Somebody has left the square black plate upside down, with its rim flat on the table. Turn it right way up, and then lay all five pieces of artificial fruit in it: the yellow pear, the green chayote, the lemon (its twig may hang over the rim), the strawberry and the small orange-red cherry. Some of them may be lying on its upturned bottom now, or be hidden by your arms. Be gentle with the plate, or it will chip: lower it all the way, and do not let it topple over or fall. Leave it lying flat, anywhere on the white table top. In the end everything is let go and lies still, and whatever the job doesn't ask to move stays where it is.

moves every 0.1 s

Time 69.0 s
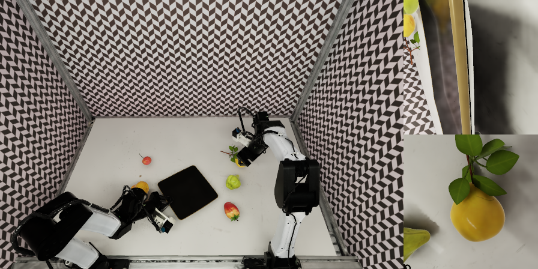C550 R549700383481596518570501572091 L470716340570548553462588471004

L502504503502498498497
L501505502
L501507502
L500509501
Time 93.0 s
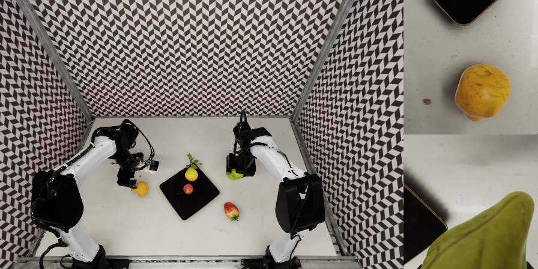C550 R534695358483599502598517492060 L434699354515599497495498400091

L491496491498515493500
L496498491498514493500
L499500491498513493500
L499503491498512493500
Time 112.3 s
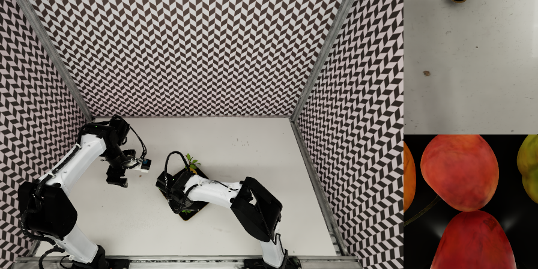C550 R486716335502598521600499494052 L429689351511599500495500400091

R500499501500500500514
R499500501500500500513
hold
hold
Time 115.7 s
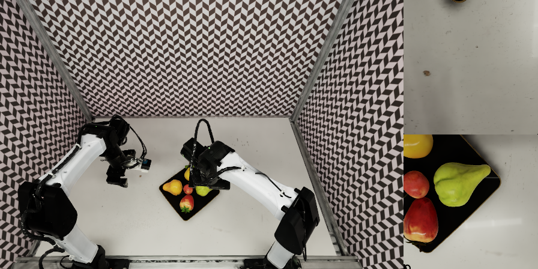C550 R508681340502598521600499494091 L429689351511599500495500400091

hold
hold
hold
hold
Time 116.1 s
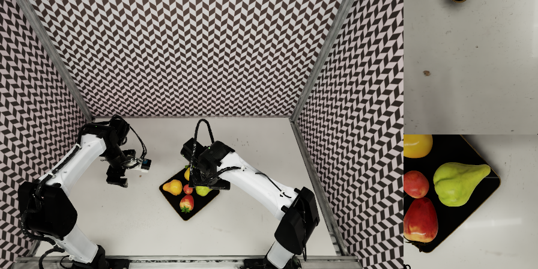C550 R508681340502598521600499494091 L429689351511599500495500400091

hold
hold
hold
hold
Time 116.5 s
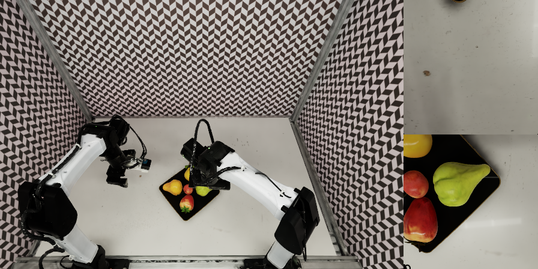C550 R508681340502598521600499494091 L429689351511599500495500400091

done
